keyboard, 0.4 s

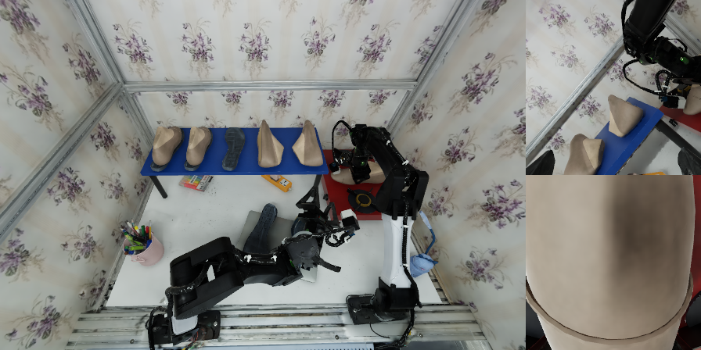R 408 697 593, 18 98 10, -3 -9 100, 76. L 183 517 346, 36 -20 91, 66 75 -10, 94. Camera 789, 1 76 65, 100 -1 0

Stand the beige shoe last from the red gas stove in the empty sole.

R> d2 r62 s16 i9 e17 j10 x41
